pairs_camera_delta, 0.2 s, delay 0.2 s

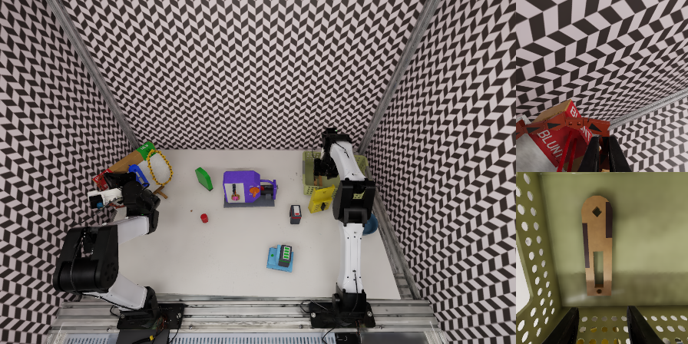R 282 20 1012, 2 52 85, 99 9 -8, 46. L -508 16 781, -87 -45 20, 29 -80 -53, 8. Camera 878, 0 -63 -78

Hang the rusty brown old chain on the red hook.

R: position x=+0 y=+0 z=+0 rotation rx=-0.1 ry=-0.1 rz=+0.1 grip=-1 | L: position x=+2 y=+0 z=+5 rotation rx=-0.6 ry=-0.3 rz=-0.1 grip=-8
